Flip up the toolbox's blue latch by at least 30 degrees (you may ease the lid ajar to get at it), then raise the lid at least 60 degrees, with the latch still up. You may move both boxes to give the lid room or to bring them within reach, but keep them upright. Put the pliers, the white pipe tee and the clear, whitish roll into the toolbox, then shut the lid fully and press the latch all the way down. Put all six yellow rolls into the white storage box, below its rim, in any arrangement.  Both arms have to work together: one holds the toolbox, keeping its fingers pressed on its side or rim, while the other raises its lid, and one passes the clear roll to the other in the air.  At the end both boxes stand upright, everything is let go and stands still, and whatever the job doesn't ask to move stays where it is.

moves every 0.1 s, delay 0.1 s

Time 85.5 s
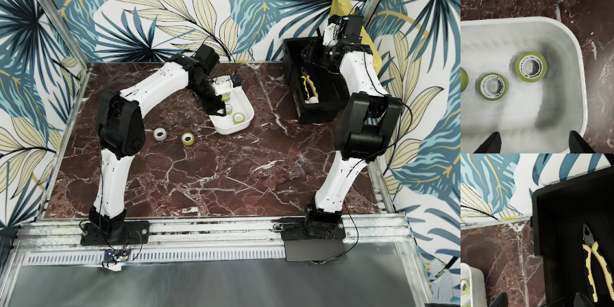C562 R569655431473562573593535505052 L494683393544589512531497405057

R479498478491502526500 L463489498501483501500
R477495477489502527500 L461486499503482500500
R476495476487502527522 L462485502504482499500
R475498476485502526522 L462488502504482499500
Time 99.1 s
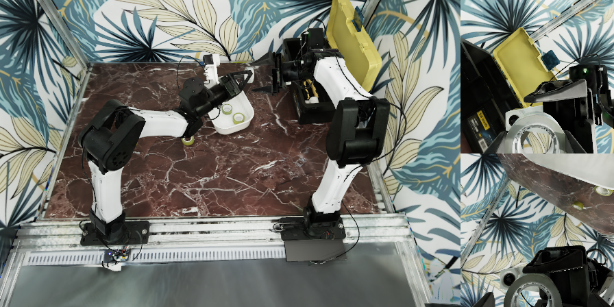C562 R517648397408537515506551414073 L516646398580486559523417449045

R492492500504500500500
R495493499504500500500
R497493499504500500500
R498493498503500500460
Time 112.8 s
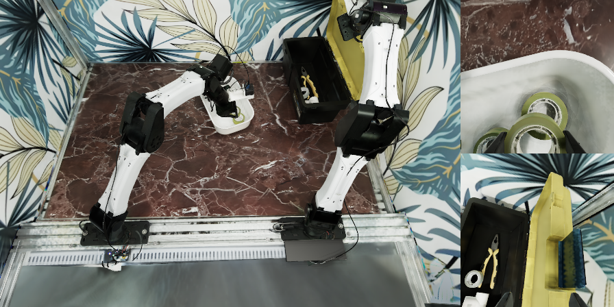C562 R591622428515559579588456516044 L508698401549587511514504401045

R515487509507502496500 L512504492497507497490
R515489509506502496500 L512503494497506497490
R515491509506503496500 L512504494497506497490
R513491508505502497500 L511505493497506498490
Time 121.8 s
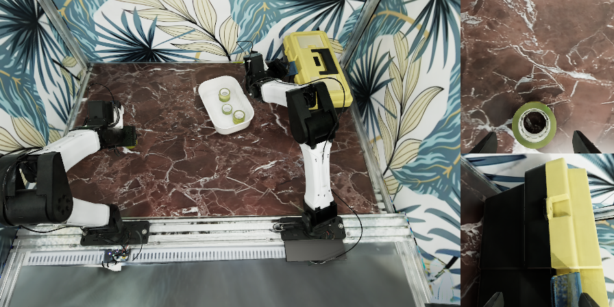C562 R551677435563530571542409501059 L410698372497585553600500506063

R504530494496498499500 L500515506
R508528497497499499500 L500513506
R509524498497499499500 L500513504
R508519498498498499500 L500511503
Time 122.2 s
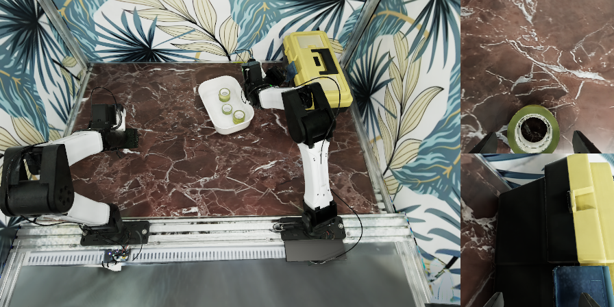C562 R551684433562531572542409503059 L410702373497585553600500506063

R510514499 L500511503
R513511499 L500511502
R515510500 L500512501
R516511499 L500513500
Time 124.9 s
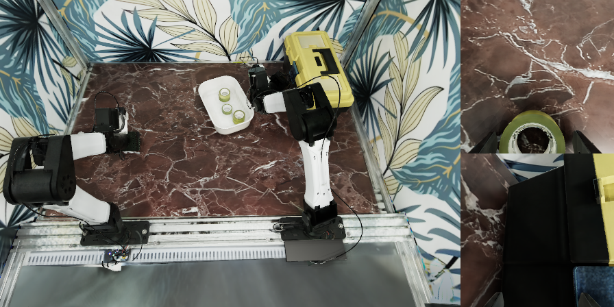C562 R555689433561532573541409505059 L410707374497585553600500505057

R481489493 L500500501500500500484
R476482492501499501500 L501500500500500500489
R473472491502497502500 L506485502499503500489
R471462491503494504500 L510471504498505500489
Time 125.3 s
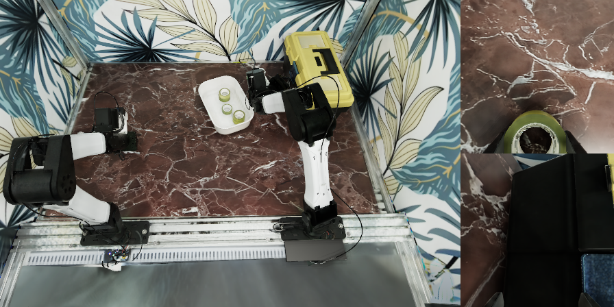C562 R555691430564533569539408508059 L409707374497585552600500506046

R470457491504493505500 L513460505497507500490
R474461490503491505500 L525463506497511499490
R478469488501490505500 L536475504495515499490
R481476486499488505500 L543487501493517500490
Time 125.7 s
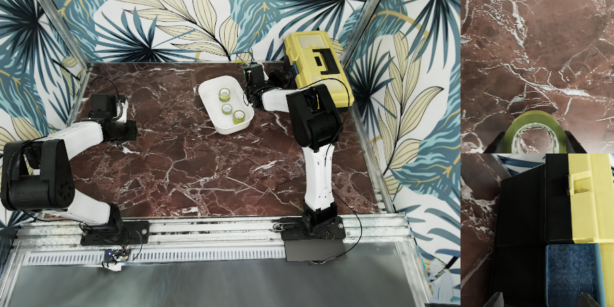C562 R553681427563533571540409507059 L413696379500585553600501499046

R479481492499488505500 L531495498493513500490
R479480493499487506500 L530497500493512500490
R480480493499485507500 L533495503494512500490
R483479490498484507500 L540490508495514500490
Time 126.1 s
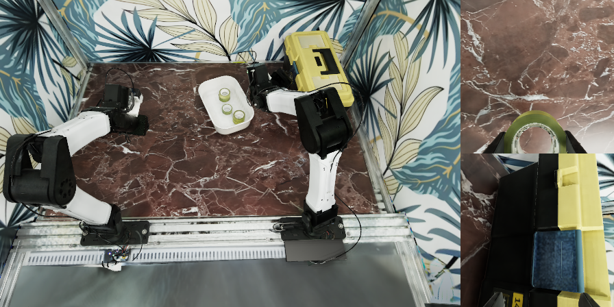C562 R553677422558536573542410511059 L424693381507587549599500485046

R482479493499485506500 L535491506497513500490
R484477494500485506500 L533491505497512500490
R486479491499485506500 L534492505496512500490
R488479487498484506500 L539490508496513500490
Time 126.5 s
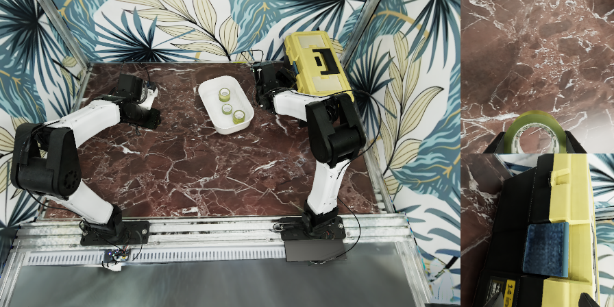C562 R554672418551540576545412516059 L435689386514588546596500472046

R486479491500485506500 L533491505497511500490
R485478491500484506530 L533491504497511500490
R485479490499483506530 L533491504496511501490
R487479487499482506516 L539488508497512500490
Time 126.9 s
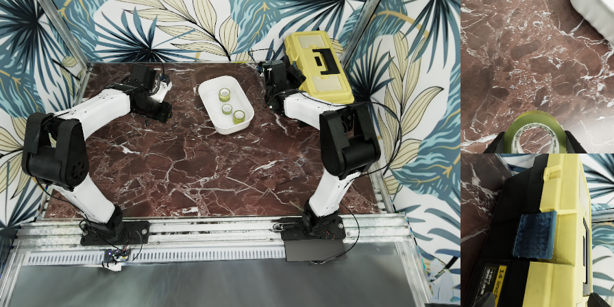C562 R556668414544543578547414521081 L445686391519588544592500461046

R485480490500484506500 L533491504497510500490
R484480490500484505500 L532492503497510500490
R484480489500483505500 L533492504496510501490
R486479485499482505500 L539490507497511501490
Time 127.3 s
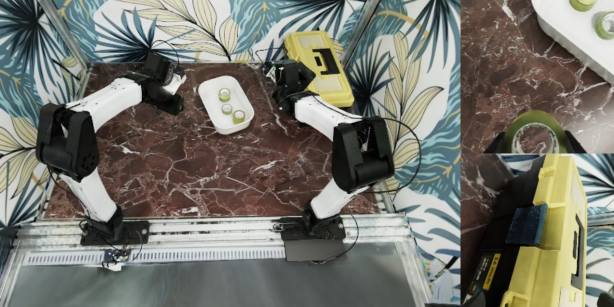C562 R559663409537546581548416526089 L456682395523588542587500451046

R485480489500484505500 L533493503497510500490
R484479489501484505500 L533496501497510500490
R484482488501483505500 L534498502496510500490
R487481484500483505500 L540497507497511500490
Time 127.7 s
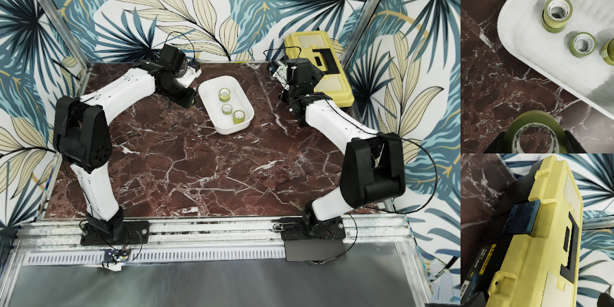C562 R561658405529548583549418530089 L467679400527588539582500443046

R486480488501484504500 L534498503497509500490
R484479488502484504500 L534504501497510500490
R484481487501483504500 L534510502498510500490
R487480484501483504500 L540514506498511500490
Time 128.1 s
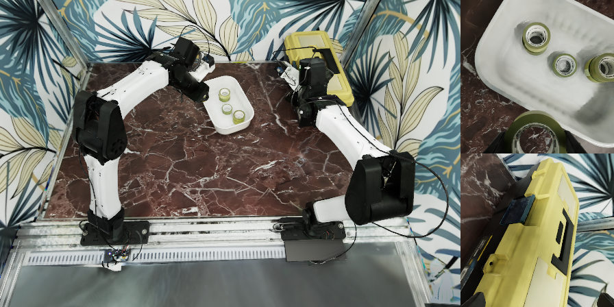C562 R564653400523549584550420533089 L478678405531587537577500436046

R485481488502484504500 L533513502498509500490
R481487494502486503500 L530518502499509500490
R478494499501488502500 L527523502500508499490
R478497501501489501500 L530527506501508498490
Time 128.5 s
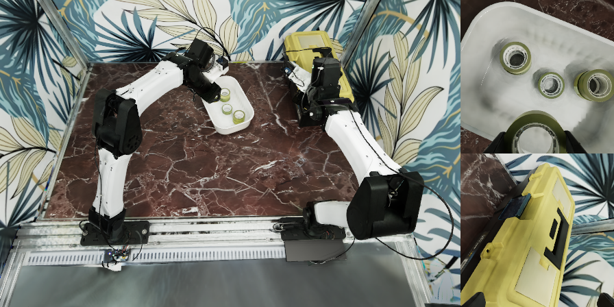C562 R566649396517549586550421535089 L488683408534588534571500429046

R480495501501490501500 L528524505501507498490
R480494502502491502500 L524521505502507497490
R480493502502491502500 L520516505503506497490
R484492502503492502500 L517513506504505496490
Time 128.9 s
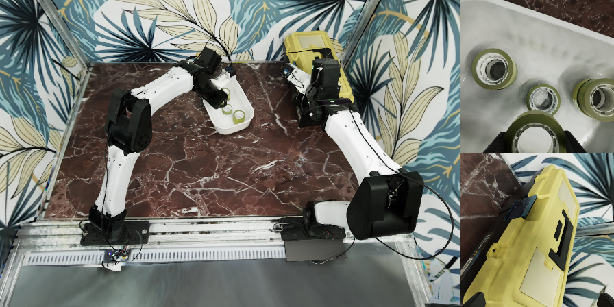C562 R565650396515550585549421538089 L494692409536588531567500425046

R488492502503494501500 L515515504503504497490
R493492502503497501500 L514516501502504497490
R496493502503499500500 L512517498500503498490
R499494502 L511518496499503499490
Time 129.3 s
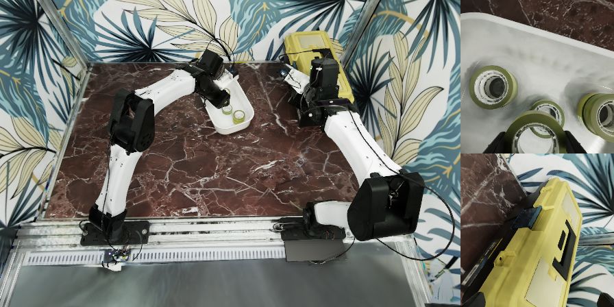C562 R562649396509550586547422540089 L497695412539586534565501424046

R501495501 L510518496499503499490
R502496501 L509517496499503499490
R502498501 L509516496499503499490
R502499500 L508515495499503499490
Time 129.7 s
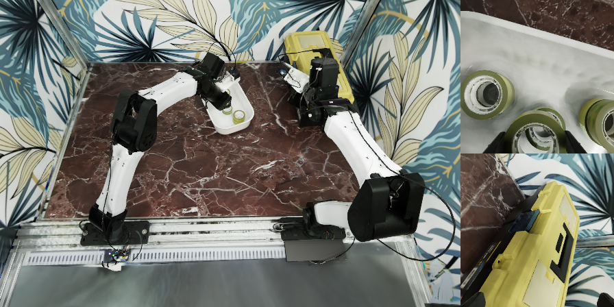C562 R561648396509548587547421539089 L498697413540585535564501423046

L507513494499503500490
L506511493498502500490
L506510493
L505510493
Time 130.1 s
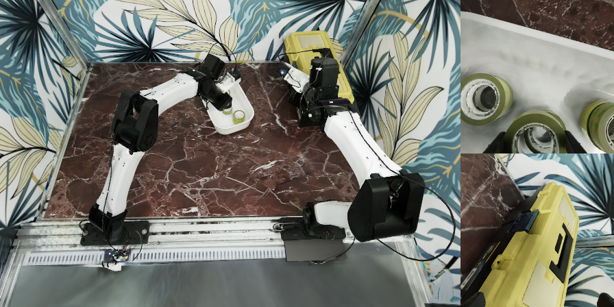C562 R561648396509548587547421539089 L499699413540585535563502423046

L505510494
L504508494
L502506496
L501503498
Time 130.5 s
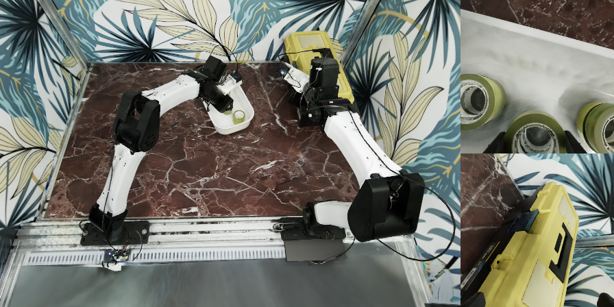C562 R561648396509548587547421539089 L500701412540585533562501422046

hold
hold
hold
L500499500500500500514
L500499500500500500511
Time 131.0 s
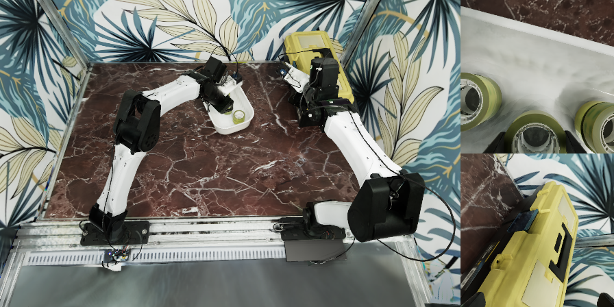C562 R561648396509548587547421539089 L500701411541585532562500422047

L500499500500500500508
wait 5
L494479496
L488459491
L476446481500501500533
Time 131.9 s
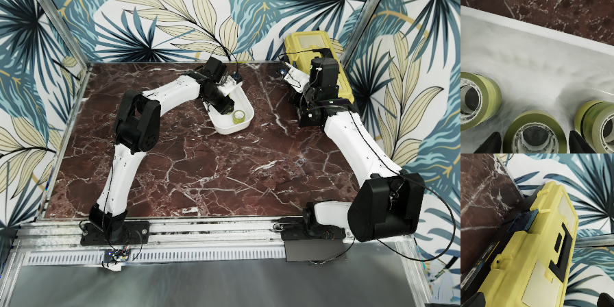C562 R561648396509548587547421539089 L500701411540586532562500422057

L467432473501502499533
L459426470502502499517
L452431474
L448443473502500499500
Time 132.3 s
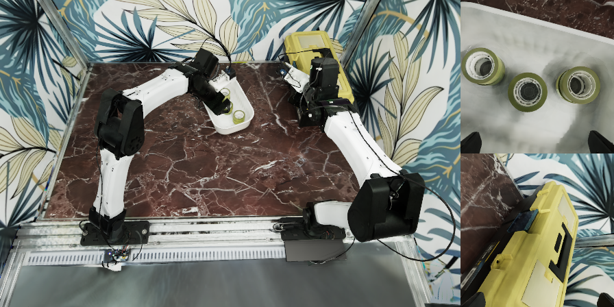C562 R561648396509548587547421539089 L492685403541586531561499421089

L447454468501499500500
L463469475
L481478485
L493488493
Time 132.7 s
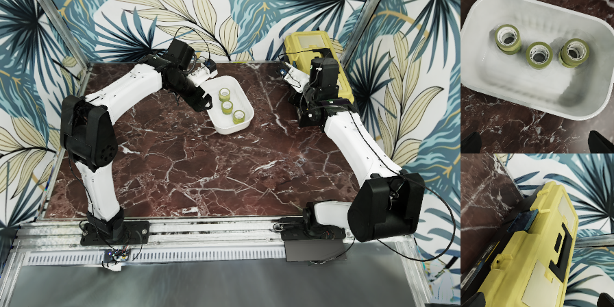C562 R561648396509548587547421539089 L479673396541585533563500422089

L495494493
L495494494
L495493495
L496491497
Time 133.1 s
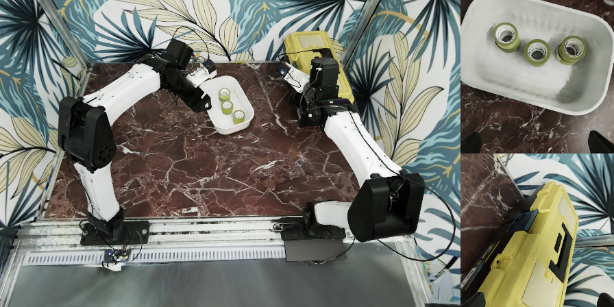C562 R561648396509548587547421539089 L478673395541586531562499421089

L497491499
L499495500
hold
L500502501
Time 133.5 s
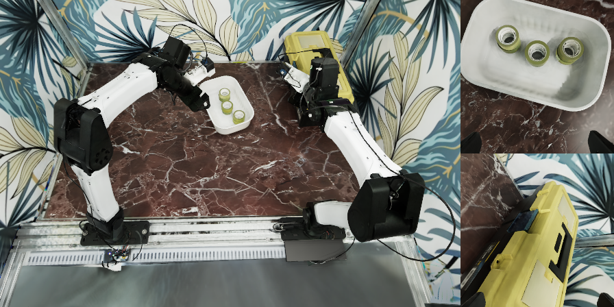C562 R561648396509548587547421539089 L477670394541585533562500421089

L500502501
L500502501
L500502501
L500502501
L500502501
L500502501
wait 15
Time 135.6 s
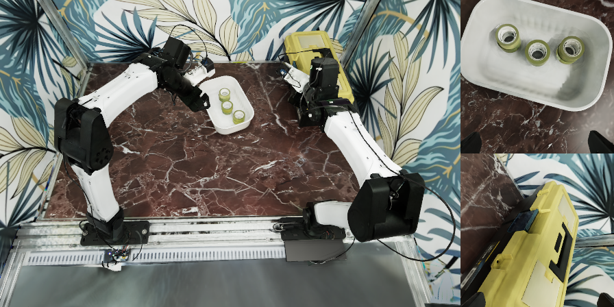C562 R561648396509548587547421539089 L477671394541585532562500421089

hold
hold
hold
hold
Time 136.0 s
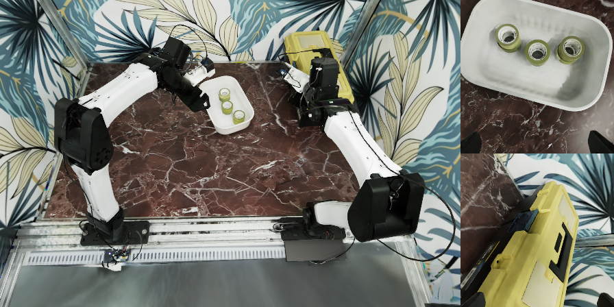C562 R561648396509548587547421539089 L477671394541585532562500421089

done
